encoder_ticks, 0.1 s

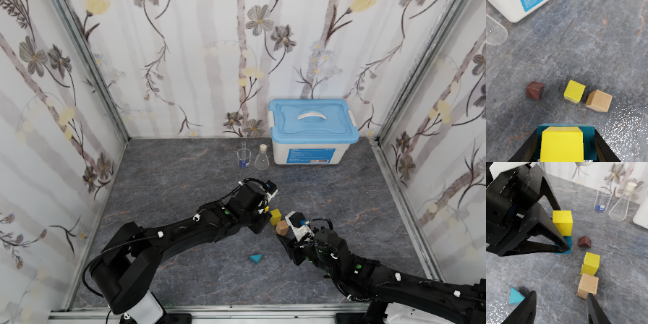R joints 51 60 19 16 11 4, 231 -71 137, 70 56 -43, 63 -78 1, 47. L joints -45 93 58 -13 -1 -1, 303 -3 128, 48 -47 -74, -71 -70 -2, 50. Camera -124 61 905, 63 0 -77, 0 -100 0
2627,2730,2260,2228,2175,2096,47,1530,3102,2710,1899,2037,2032,50

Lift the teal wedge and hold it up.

2658,2681,2245,2151,2100,2052,46,1544,3170,2769,1919,2148,2139,43
